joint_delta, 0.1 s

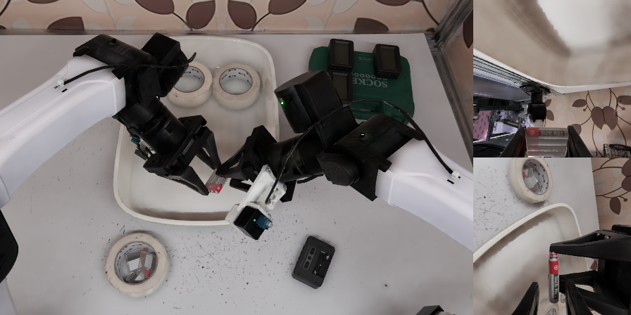R joints 36 84 64 -33 -31 -110, 255 -18 186, 12 72 -69, 36 61 70, 25. L joints -31 112 96 -74 43 -90, 263 18 167, -34 -59 -73, 86 -51 1, 42. Camera 0 2 729, 47 -5 -88, -4 -100 4

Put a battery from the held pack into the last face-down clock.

R500500502501502503475 L500500500500500500483
